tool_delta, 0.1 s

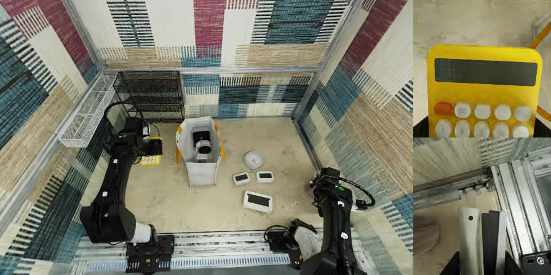R 505 760 221, 55 83 -4, -20 8 -98, 40. L -264 664 457, 3 89 46, 99 -7 8, 91. Camera 883, -1 78 63, 100 1 0

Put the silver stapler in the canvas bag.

R500500500500500500496 L531552477495500492495
